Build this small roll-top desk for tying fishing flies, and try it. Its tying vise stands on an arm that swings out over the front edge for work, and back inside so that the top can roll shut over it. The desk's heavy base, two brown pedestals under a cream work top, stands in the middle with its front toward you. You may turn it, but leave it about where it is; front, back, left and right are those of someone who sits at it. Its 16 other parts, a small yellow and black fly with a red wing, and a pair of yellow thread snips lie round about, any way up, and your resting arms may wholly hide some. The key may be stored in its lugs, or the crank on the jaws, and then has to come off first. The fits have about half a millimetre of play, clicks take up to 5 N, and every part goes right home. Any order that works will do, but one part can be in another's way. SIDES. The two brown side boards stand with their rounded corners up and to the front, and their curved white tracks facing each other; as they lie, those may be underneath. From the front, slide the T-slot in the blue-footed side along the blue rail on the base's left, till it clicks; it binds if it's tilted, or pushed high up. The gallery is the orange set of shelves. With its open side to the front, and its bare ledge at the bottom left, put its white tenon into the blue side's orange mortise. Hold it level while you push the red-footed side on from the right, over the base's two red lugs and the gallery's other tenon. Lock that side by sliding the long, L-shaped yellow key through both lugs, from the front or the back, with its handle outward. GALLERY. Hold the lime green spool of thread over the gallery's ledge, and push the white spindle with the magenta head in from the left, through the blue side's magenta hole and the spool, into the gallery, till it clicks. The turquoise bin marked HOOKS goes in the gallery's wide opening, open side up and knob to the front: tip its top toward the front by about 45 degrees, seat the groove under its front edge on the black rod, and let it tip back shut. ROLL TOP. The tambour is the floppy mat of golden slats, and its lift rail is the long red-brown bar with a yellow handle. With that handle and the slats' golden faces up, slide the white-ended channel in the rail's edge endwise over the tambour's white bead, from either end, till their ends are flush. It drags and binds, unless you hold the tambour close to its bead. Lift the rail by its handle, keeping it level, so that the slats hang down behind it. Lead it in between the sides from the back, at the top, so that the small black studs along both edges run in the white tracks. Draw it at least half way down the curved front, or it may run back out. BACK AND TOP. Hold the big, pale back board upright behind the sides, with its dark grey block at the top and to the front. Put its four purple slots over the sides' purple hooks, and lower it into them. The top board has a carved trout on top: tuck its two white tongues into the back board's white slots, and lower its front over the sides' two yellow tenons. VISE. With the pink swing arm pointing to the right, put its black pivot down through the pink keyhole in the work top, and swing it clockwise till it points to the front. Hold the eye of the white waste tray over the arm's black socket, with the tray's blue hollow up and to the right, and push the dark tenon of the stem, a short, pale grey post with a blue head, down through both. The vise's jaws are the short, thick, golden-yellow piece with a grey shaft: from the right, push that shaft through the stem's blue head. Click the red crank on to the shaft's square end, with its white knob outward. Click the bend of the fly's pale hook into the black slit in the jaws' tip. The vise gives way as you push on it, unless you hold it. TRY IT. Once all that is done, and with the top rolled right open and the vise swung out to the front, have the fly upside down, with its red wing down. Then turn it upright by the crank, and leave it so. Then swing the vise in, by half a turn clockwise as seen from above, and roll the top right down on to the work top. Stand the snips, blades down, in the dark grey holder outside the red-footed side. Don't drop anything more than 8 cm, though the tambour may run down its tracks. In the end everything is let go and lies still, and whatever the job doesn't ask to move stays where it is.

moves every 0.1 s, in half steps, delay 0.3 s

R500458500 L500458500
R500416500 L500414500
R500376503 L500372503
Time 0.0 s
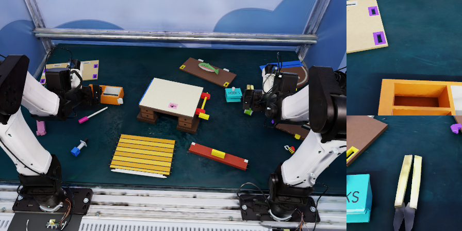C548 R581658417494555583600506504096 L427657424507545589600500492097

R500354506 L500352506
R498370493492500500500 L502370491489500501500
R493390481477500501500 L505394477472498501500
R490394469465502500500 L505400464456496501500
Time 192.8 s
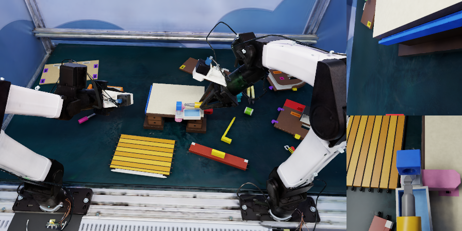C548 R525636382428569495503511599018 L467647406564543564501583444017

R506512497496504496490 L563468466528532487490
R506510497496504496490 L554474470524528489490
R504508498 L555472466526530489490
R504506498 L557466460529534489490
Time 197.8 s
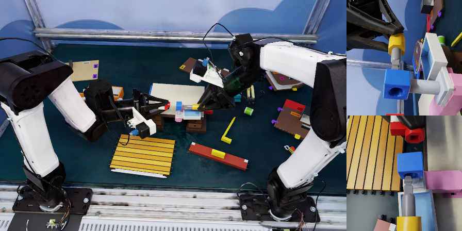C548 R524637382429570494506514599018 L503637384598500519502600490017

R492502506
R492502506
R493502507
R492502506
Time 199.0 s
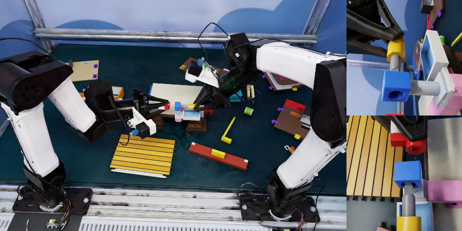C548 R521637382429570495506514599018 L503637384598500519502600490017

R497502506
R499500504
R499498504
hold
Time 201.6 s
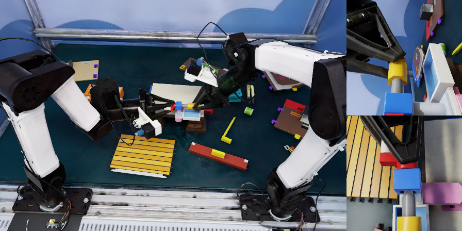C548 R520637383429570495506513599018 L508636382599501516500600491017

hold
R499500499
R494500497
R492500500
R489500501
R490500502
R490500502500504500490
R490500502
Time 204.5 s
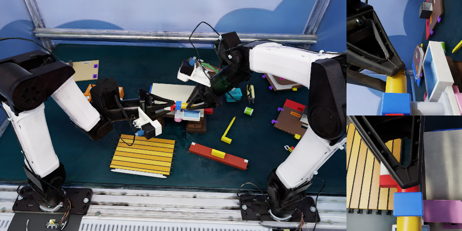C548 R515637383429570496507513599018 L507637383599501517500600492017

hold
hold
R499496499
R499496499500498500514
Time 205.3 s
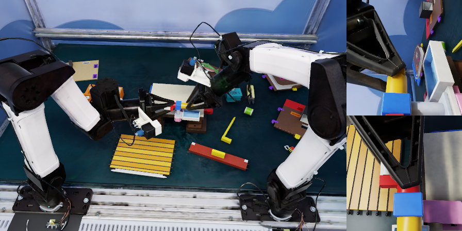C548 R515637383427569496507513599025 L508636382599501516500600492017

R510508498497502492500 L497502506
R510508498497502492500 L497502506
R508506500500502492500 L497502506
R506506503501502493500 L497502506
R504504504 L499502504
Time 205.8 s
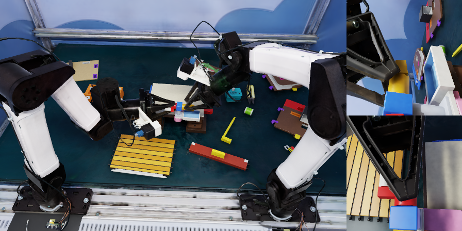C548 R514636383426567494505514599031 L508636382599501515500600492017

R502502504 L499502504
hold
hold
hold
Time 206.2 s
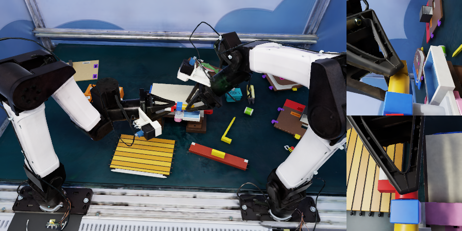C548 R515637383428569495507514599031 L508636382599501515500600492017

hold
R521482500500500500514
R541464502500500500514
R566458508500506497508
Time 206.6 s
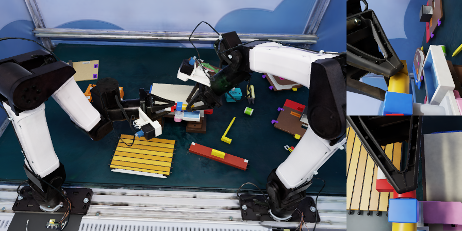C548 R515637383429570495507513599031 L508636382599501515500600492017

R584462509497512494500
R565474497494510495500
R566494495492514490500
R572512501492522485500
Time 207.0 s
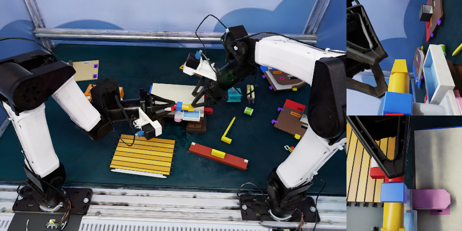C548 R521633386430571498509512599044 L508636382599501515500600492017

R573516506493524483500
R578524506492528479500
R581534503489532479500
R572534498488528481500
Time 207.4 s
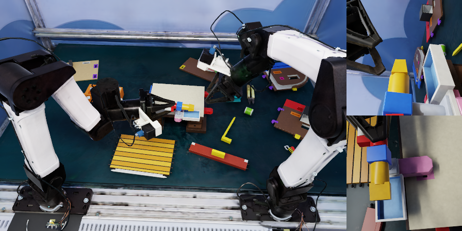C548 R533632389434575504521514597044 L508636382599501515500600492017

R578538495486532479500
R580540492485534478500
R572536489486532482500
R577538483485534481500
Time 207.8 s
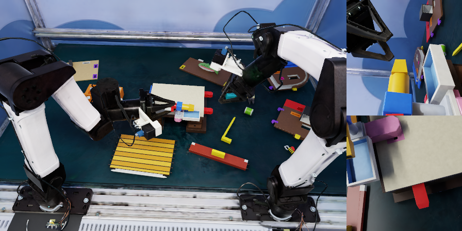C548 R542635391441581509533513594044 L508636382599501515500600492017

R580540480483536480500
R570534479486532482500
R574536475485534481500
R578538471483538480500
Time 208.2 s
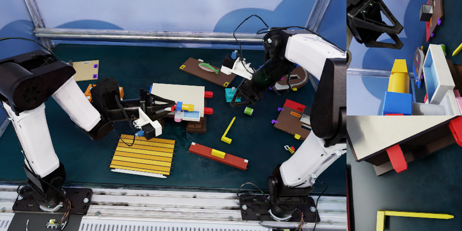C548 R553640391451586513547514587044 L508636382599501515500600492017

R569532474486534482500
R572532468485536481500
R576534464483536480500
R566530466485532484500
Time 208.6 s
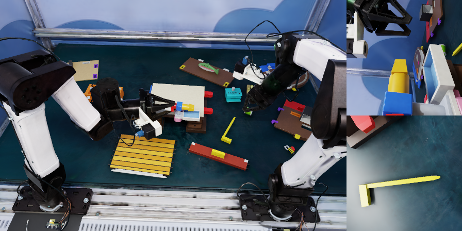C548 R564645390462591515562513578044 L508636382599501515500600492017

R569532460484534482500
R573532452482536481500
R563528454484532482500
R565526449482534481500
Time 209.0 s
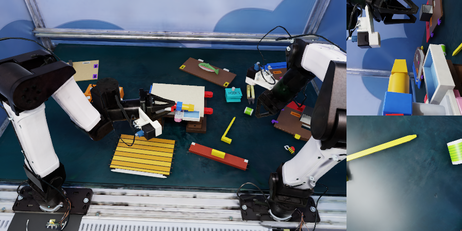C548 R575649387472595514574511567044 L508636382599501515500600492017

R562526446482534481500
R558526445482534484500
R551524444482530487500
R543520447484528488500
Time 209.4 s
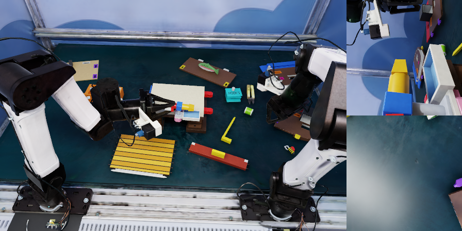C548 R585652383483598512584508554044 L508636382599501515500600492017

R536518449485524489500
R529516453487522491500
R521514459488518492500
R518512462488516495500
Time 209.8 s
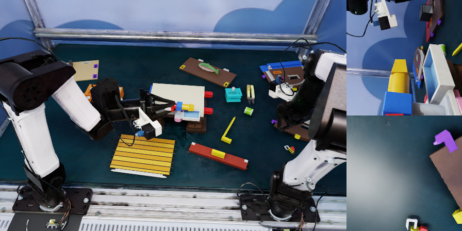C548 R594655377492599507591504541044 L508636382599501515500600492017

R515512462488514495500
R515512462490516496500
R514512461490514496500
R514512461490514496500
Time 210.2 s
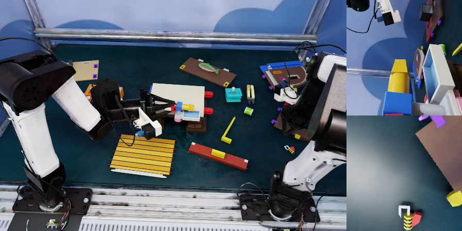C548 R596656375496600505593502537044 L508636382599501515500600492017

R511510464490512496500
R506510470491512498500
R501508472493510499500
R500508473493508502500
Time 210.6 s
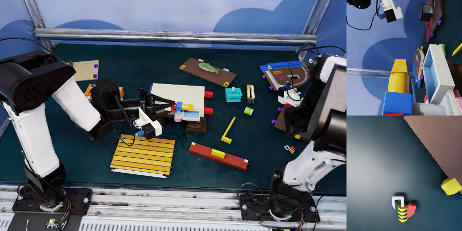C548 R599656373498600503594501533044 L508636382599501515500600492017

R499508475493508502500
R499508475493508502500
R498506479494506500500
R498504487
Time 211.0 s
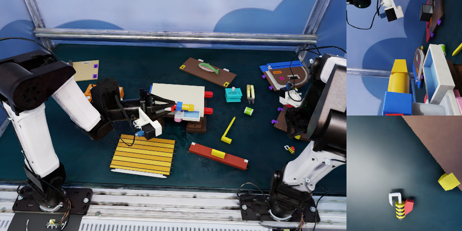C548 R600656372499600502595500531044 L508636382599501515500600492017

R500502494
hold
hold
hold
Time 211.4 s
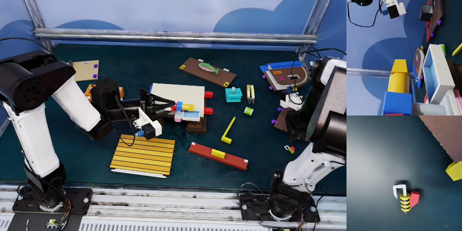C548 R599657369499600499596501529044 L508636382599501515500600492017

R500524500
R500544500
R501542501
R506538511
R509534519507500498500
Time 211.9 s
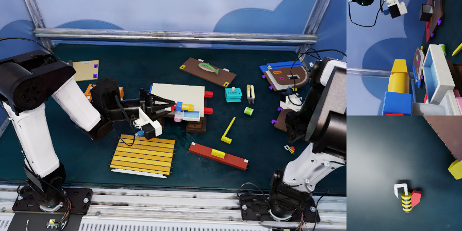C548 R599659368498600498596502528044 L508636382599501515500600492017

R508530518
R507528517
R507526517
R505526515
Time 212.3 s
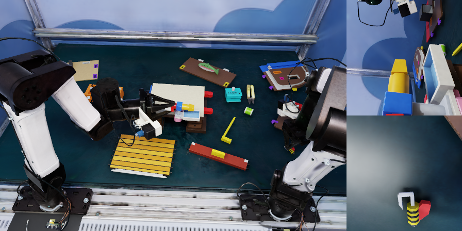C548 R599665367498600497596503528044 L508636382599501515500600492017

R504520514
R504518514
R504518514
R503522511
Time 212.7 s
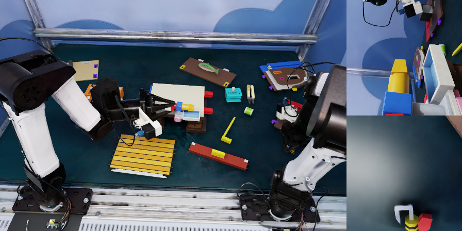C548 R599669367498600498596502528044 L508636382599501515500600492017

R503524511
R502518513
R502510513
R502506513
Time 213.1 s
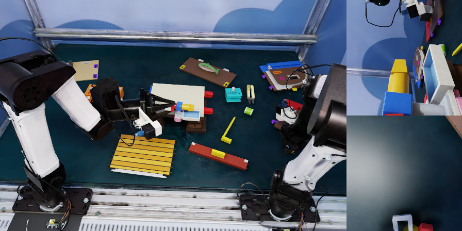C548 R599671367498600498596502528044 L508636382599501515500600492017

R502506510
R502506510
R502506510
R500504508
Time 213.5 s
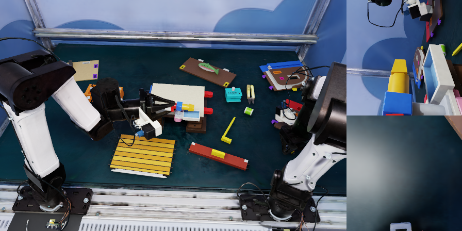C548 R599672368499600499596502528044 L508636382599501515500600492017

R500502506
R499500504
hold
hold
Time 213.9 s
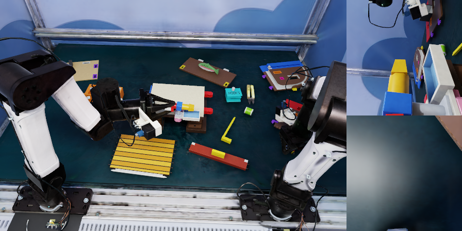C548 R600672368499600499596501528044 L508636382599501515500600492017

R499500501500500500495
R499500501499500501495
R499500501500500500495
R499498501500500500495
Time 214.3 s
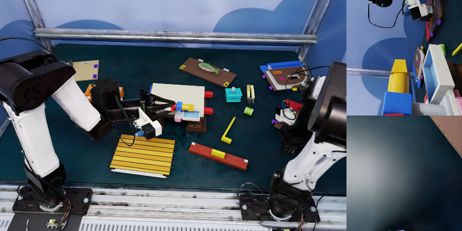C548 R600672369499600499596501528043 L508636382599501515500600492017

R500496503500500500495
R501496501500500500495
R501496501500500500495
R500496503500500500495
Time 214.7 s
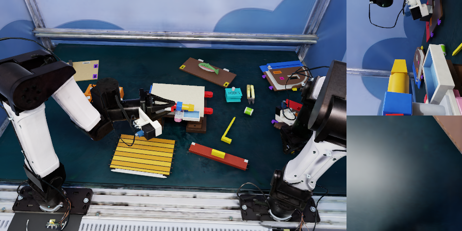C548 R600673368499600499596502528036 L508636382599501515500600492017

R500496503500500500495
R500496503500500500495
R500498500500500500495
R499500499500500500495
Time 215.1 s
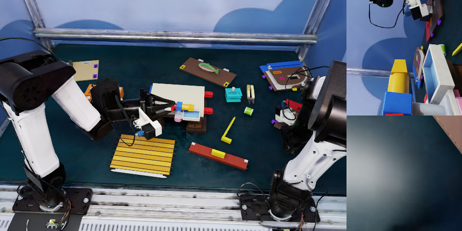C548 R600673368499600499596502528030 L508636382599501515500600492017

R499500499500500500495
R499500499500500500495
R499500499500500500495
R499500499500500500508
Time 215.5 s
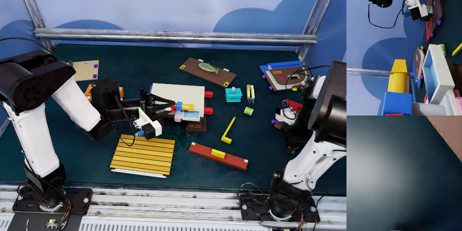C548 R600672369499600499596501528025 L508636382599501515500600492017

hold
hold
hold
R499478499
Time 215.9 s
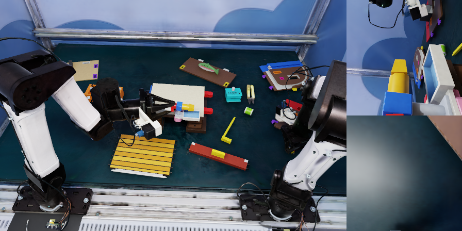C548 R600672369499600499596501528025 L508636382599501515500600492017

R499454499
R492430509501494501500
R484416521503488500500
R460430529499476501500
R444448533496468504500
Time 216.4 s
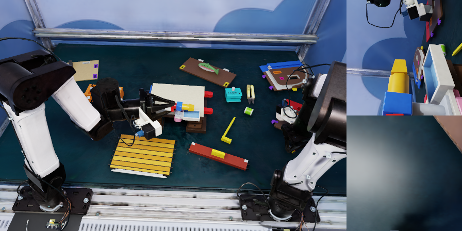C548 R600669369499600499596501528025 L508636382599501515500600492017

R445466525493470505500
R443474527493470505500
R438478530493468505500
R441480530496470504500
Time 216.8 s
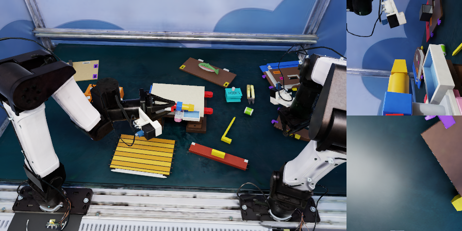C548 R594657376500600502591499541025 L508636382599501515500600492017

R438482530496470504500
R433482526496470504500
R433484526497470503500
R429482522497470503500
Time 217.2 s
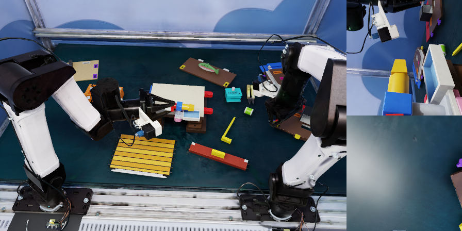C548 R584653381498600500583502556025 L508636382599501515500600492017

R426482519497470503500
R429484519497470503500
R426486514496470504500
R424486510494470503500
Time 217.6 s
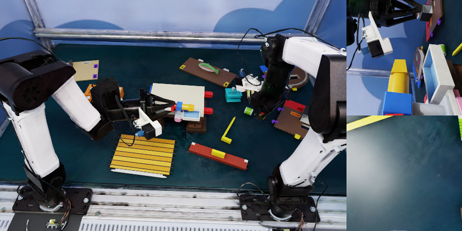C548 R572650385497600500571502570025 L508636382599501515500600492017

R424486507496470502500
R419484503496468502500
R419486497496468502500
R423486495496470502500
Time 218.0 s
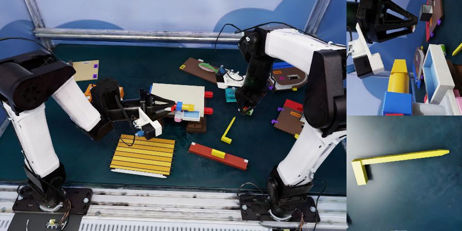C548 R559647388496600499558504582025 L508636382599501515500600492017

R423486490496468502500
R427486485496468502500
R431488484496470502500
R453494490494478500500
